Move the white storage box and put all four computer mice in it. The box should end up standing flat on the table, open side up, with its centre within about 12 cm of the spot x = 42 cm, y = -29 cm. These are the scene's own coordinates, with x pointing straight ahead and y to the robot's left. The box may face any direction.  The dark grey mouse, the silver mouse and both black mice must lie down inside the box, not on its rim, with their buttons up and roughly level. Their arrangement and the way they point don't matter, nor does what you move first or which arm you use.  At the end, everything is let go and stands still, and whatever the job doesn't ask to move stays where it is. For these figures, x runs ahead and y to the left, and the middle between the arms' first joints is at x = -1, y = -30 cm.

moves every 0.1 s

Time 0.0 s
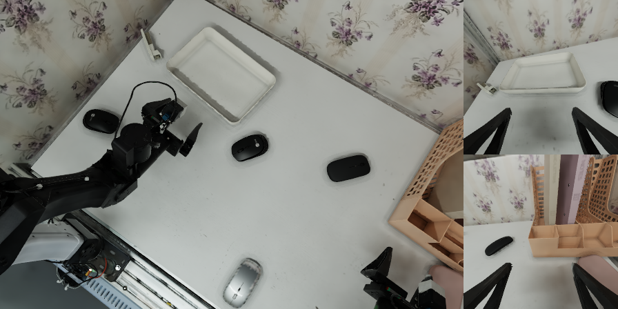C575 R586671236556521580581508442090 L469680325548538579578522442090

R494502513496504502500 L501501502496493500460
R488505526492508505500 L503502504493485500460
R479507548486515510500 L505501509487472498467
R480509557482524513500 L506500514482462496487
R480517559478531517500 L500505517478454494493
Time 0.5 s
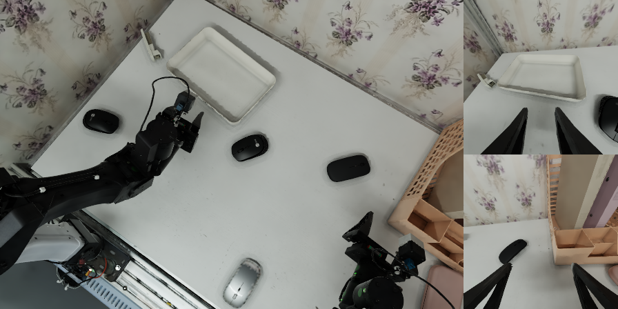C575 R576668259556532576578510438090 L475677327534546582589513456039

R482533552472536520500 L491513514475449494500
R483542543469537523500 L485520509474448493500
R481541537469537523500 L483522504474448492500
R481537527472534521500 L483520501476449490500
R480534522474531520500 L484517499478450488500
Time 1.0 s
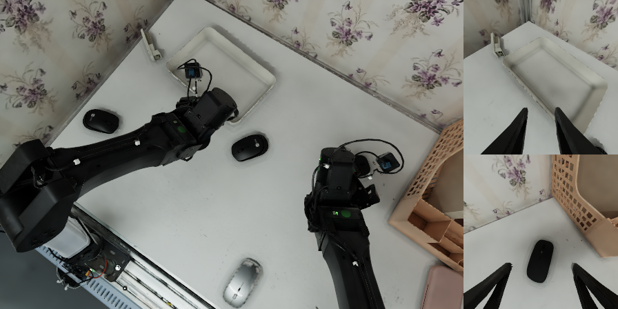C575 R568674292562564545550513414090 L481679336498568573599492511039

R484530506477525516500 L485515496481451487500
R488526491480519511500 L486514496483452486500
R495521475482513507500 L487513494486458487500
R498513476487508503500 L486512494487462488500
R500510480490504501500 L485510492490471491500
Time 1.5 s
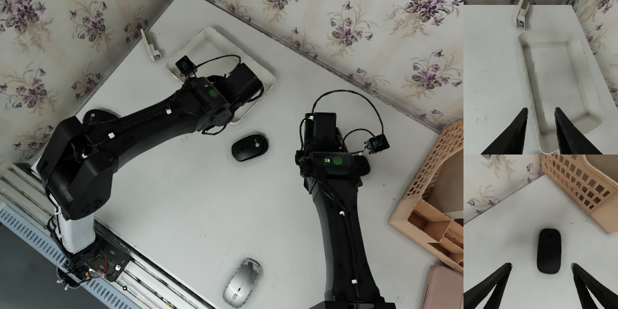C575 R564679297559577524532506405090 L484681340484582555578476558039

R500507486493502500500 L487508493492477494500
R501506491495502500500 L487507491494486498500
R500505493496501500500 L489506493495491501500
R500504495497501500500 L490505495496495502500
R500503498 L491504496497496503500
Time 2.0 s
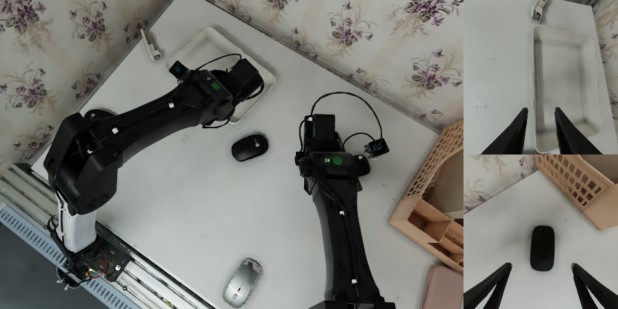C575 R564680294559578520530501405090 L483682339482585549568474569039

R501502499 L491503498497497503500
L491503498497498504500
L492502498498498504500
L495501498499499503500
L497500499
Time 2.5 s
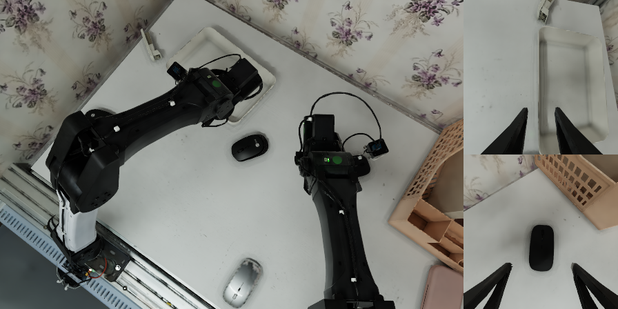C575 R564681294559579519530501405090 L481683338478586547567478571039

hold
hold
L500498501
hold
hold
hold
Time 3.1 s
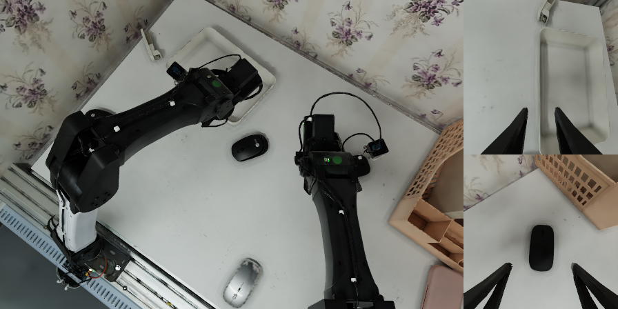C575 R564681294559579519530501405090 L480683338478586547567479571039

hold
hold
hold
R506509503 L496508506
R512520504 L491517513
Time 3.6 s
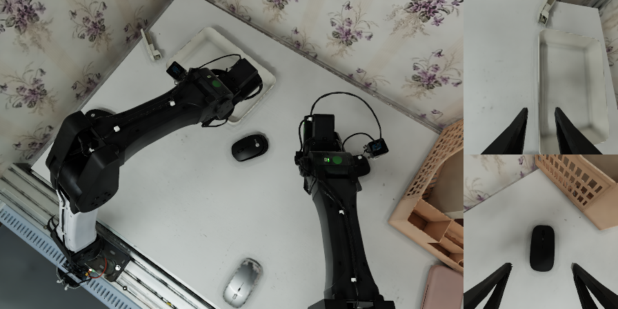C575 R564681294559578520530502405090 L480683339478585548567478571039

R516531505500499499500 L488527518
R522540504 L485537520
R521538504 L488536517
R518532506 L493531514
R512521505500498500500 L498521510
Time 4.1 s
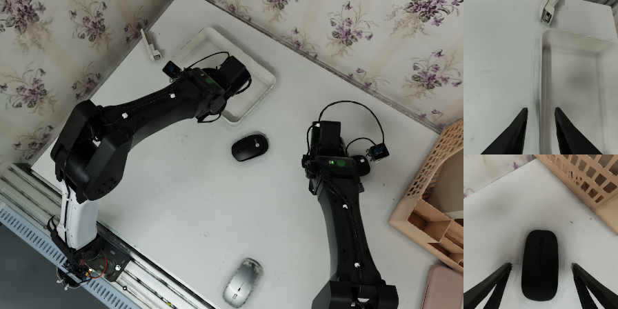C575 R571692295560578519530501404090 L475693346476585547566478572039

R508515505 L499516508
R505512502 L499512504
R504510500 L498511501
R503510498498498501500 L498510499
R502510497498499502500 L498509498
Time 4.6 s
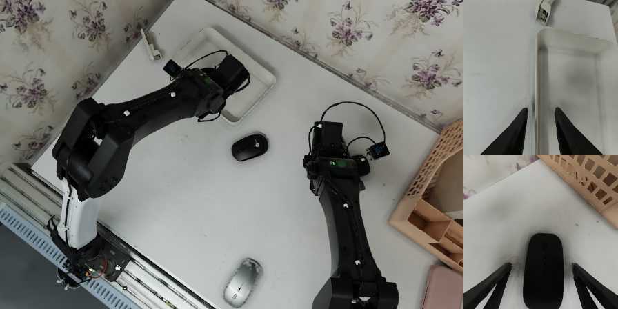C575 R572694297560577521531502405090 L475694348477584549566477571039

R502509497498499502500 L497510497497501500500
R503508498 L497510497497501500500
R503507498 L498509497
R501505498 L500506498
R500504499 L501502499
